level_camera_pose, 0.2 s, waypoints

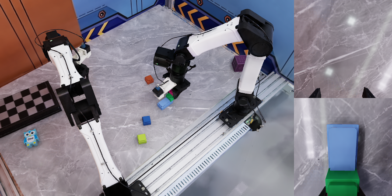R 109 854 622, -9 99 -12, -63 4 78, 31. L -279 795 668, 15 94 29, 90 0 -44, 52. Camera 892, 0 82 58, 100 0 0
R527714405491599488437504578031 L430699417515594529590500456052

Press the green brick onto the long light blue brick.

R526712406487599489438500578020 L431699417516594530589499455052
